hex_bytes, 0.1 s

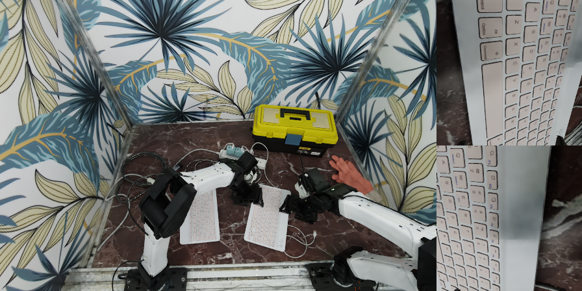R 242 777 293, -36 92 14, 88 39 -27, 62. L 114 775 330, 49 86 -16, 82 -51 -24, 62. Camera 832, -3 78 63, 100 3 0

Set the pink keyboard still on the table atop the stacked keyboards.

8037FA80A8017FD7F54FC8057FA80280080080050F
